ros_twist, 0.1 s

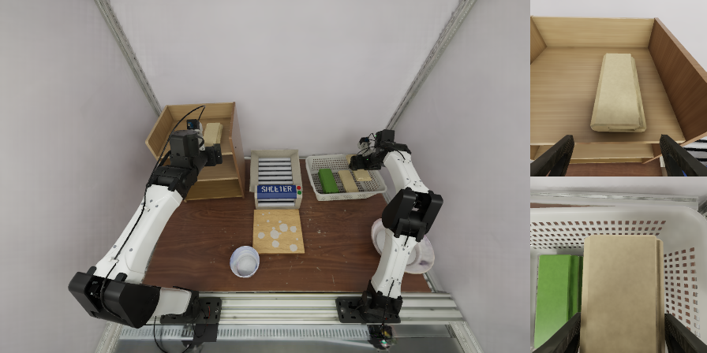R 556 -407 153, 51 2 -86, 3 -100 -1, 70. L 451 260 363, 91 5 -40, 6 -100 0, 87. Camera -42 39 795, 64 1 -77, 0 -100 -1

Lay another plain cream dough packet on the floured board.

right_twist: {linear: {x: 0.003, y: 0.001, z: 0.003}, angular: {x: 0.00, y: 0.00, z: 0.00}}
right_gripper: {position: 0.063}
left_twist: {linear: {x: 0.001, y: 0.000, z: 0.003}, angular: {x: 0.00, y: 0.00, z: 0.00}}
left_gripper: {position: 0.088}
